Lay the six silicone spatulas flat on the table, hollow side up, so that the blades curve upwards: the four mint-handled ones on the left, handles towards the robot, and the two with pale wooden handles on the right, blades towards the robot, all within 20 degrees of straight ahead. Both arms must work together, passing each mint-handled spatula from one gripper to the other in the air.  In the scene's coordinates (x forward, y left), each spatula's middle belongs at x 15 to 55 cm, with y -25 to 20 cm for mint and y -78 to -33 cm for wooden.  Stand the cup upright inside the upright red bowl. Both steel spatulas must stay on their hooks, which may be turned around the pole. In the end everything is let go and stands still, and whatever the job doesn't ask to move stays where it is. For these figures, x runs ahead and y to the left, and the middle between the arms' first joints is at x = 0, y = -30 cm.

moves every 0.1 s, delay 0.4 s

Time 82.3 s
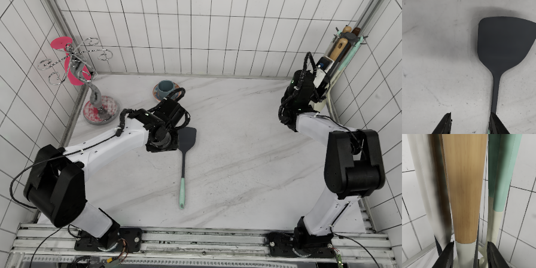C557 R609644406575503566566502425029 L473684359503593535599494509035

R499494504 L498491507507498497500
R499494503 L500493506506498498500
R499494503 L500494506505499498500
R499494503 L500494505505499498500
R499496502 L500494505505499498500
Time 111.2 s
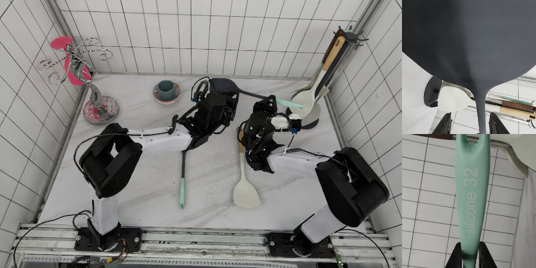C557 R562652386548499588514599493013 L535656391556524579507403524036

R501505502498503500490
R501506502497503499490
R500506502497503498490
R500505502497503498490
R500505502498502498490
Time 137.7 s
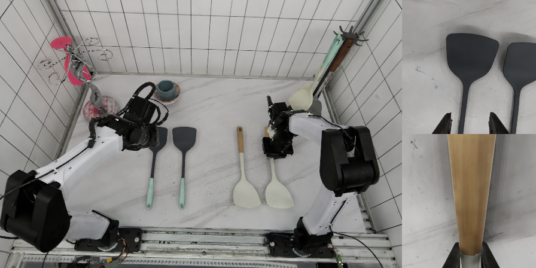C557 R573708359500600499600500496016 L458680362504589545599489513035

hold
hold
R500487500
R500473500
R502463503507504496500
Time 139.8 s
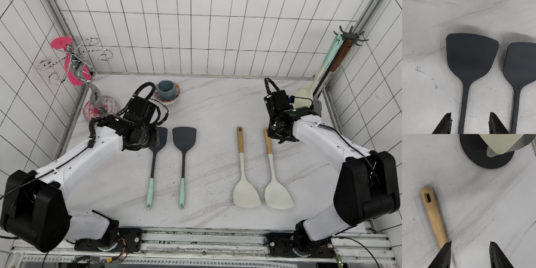C557 R582680371541581542590473465034 L458680362504589545599489513035

R515459525529513487500
R514459524528514487500
R513461524527514487500
R512459524527515487500
R510453524528515488500
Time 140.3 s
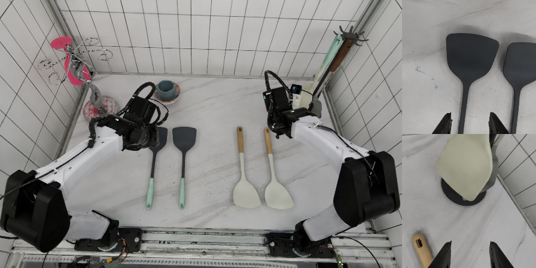C557 R587669380558560555580471447034 L458680362504589545599489513035

R509447525529516489495
R509443524529517490495
R509442523529518491500
R510442521528519492500
R510441519526521494500
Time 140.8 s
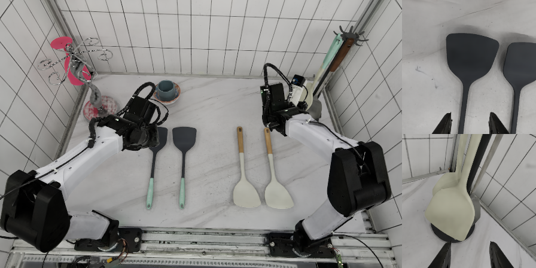C557 R592660388575534557566473430033 L458680362504589545599489513035

R510440518525522496500
R510454509520517498500
R509471499514512500500
R507485493508507501500
R505491495506505501500
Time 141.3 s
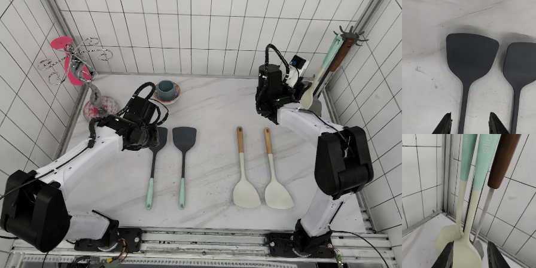C557 R593643400587509549550485414030 L458680362504589545599489513035

R504492497506503501500
R503493498506502501500
R503495498505502501500
R502499499503501501500
hold
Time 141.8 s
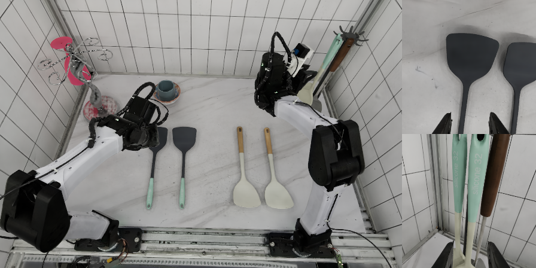C557 R594635402592502539540493408030 L458680362504589545599489513035

R500502501
R500502501
R499502501
R499502501
hold
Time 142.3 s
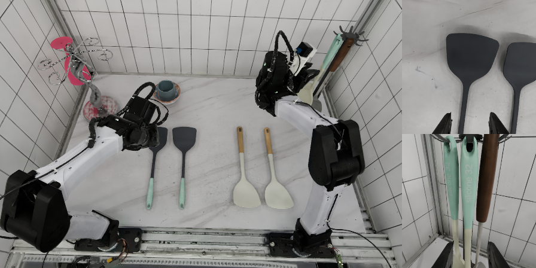C557 R595633401593501537537498407030 L458680362504589545599489513035

hold
hold
hold
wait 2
R511500505500500500492
R519501510501499501492
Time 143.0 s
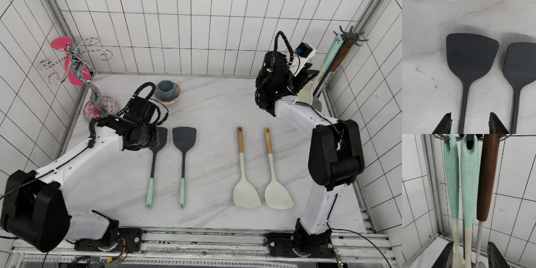C557 R595634401593501537537498407030 L458680362504589545599489513035

R524501512
R521499512
R514496511502498501500
R510495510503498501500
R509495509502498500500
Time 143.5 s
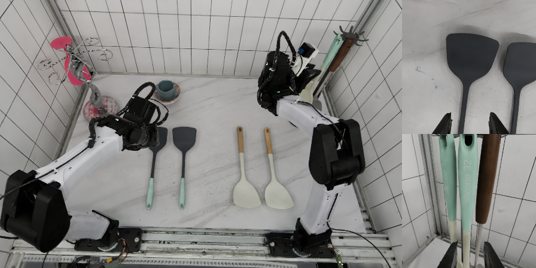C557 R599635402593501536536497407023 L458680362504589545599489513035

R509496507
R508495507
R508494506
R508494506
R507493505
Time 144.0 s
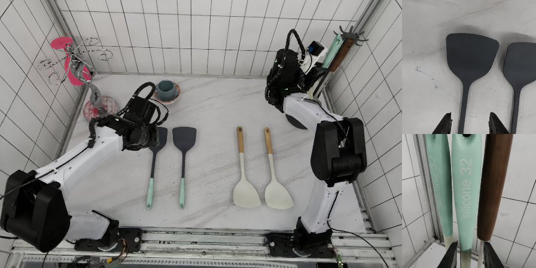C557 R605636405593502536536498407023 L458680362504589545599489513035

R504493504
R502493503
R500493503
R500493502
R501493502
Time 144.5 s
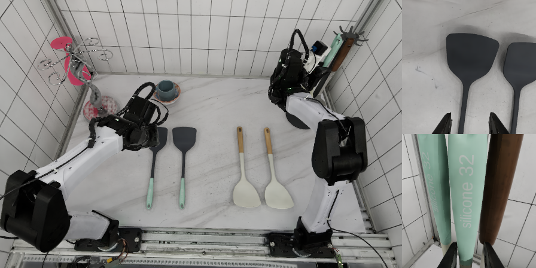C557 R608636406593502537537497407023 L458680362504589545599489513035

R501494502
R501495501
R501497500
hold
hold
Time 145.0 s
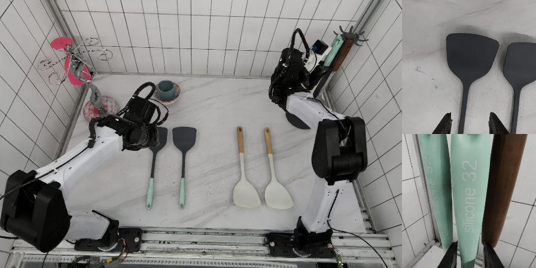C557 R608635407593502538538498407023 L458680362504589545599489513035

hold
hold
hold
hold
hold
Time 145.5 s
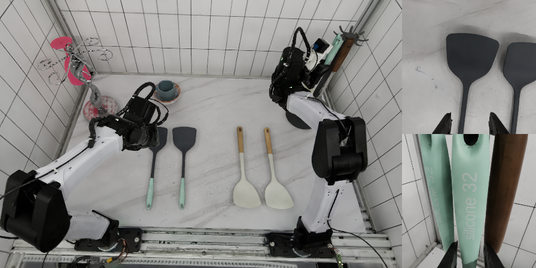C557 R609634407593501538538499407023 L458680362504589545599489513035

R500500500500500501478
R500501500500500501478
R500500500500500500488
R500500500500500500488
R500500500500500500488
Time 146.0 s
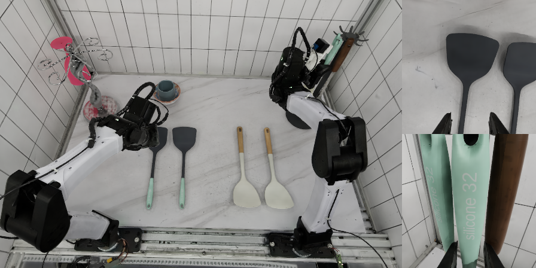C557 R609634407593501538538499407018 L458680362504589545599489513035

R500499500
R500498500
R500497499500496500490
R500496498500492500490
R500496497500486500490
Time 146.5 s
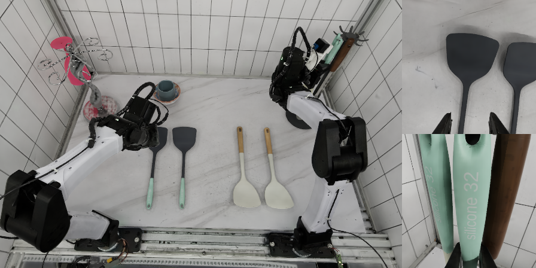C557 R609634407593501538538499407013 L458680362504589545599489513035

R500497495500480500490
R501497495501477500490
R500497496501475500490
R499496498501475500490
R499497498501474500490
R498496499501474500490
R497497498501473500490
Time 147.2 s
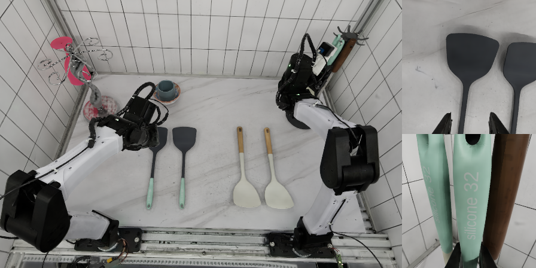C557 R610634406584502555555499416013 L458680362504589545599489513035

R497497498501473500490
R497497498501473500490
R496497498502473500490
R495497498502473500490
R494497498502476500490
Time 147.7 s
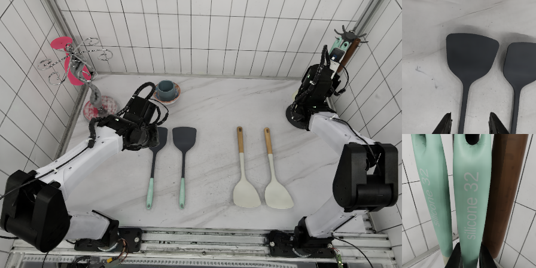C557 R612634405564504577577499436013 L458680362504589545599489513035

R492497498501479500490
R490497497501485500490
R489496495501490500490
R489495493501493500490
R489494490501495500490
